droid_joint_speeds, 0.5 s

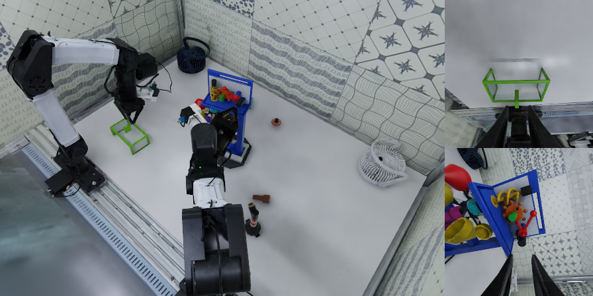R joints 47 78 36 41 30 -73, 342 -61 262, 95 31 -3, 11 -27 96, 26. L joints -6 89 63 -75 0 1, 221 288 100, -20 0 -98, -8 -100 1, 28. Camera -112 -423 856, 46 40 -79, 66 -75 0

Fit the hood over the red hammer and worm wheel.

[0.00, 0.00, 0.00, 0.00, 0.00, 0.00, 0.71, 0.00, 0.00, 0.00, -0.01, 0.00, 0.01, 0.68]
